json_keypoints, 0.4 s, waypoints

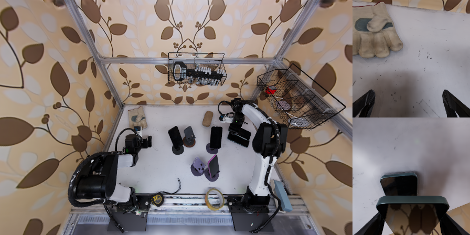R 429 -342 82, 2 -20 -98, 84 -53 12, 71. L 368 291 61, 84 -10 -54, -5 -99 12, 93. Camera -61 63 802, 64 1 -77, 1 -100 0
{"right": {"points": [427.2, -317.8, 199.4, 391.4, -317.7, 76.2, 467.5, -365.6, 87.4]}, "left": {"points": [268.0, 303.1, 126.4, 365.7, 234.8, 68.0, 370.8, 347.1, 54.9]}}

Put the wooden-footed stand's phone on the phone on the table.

{"right": {"points": [421.4, -325.2, 162.3, 385.6, -337.7, 45.7, 428.9, -362.6, 45.8]}, "left": {"points": [268.1, 303.1, 126.4, 365.8, 234.8, 68.1, 370.9, 347.1, 55.0]}}
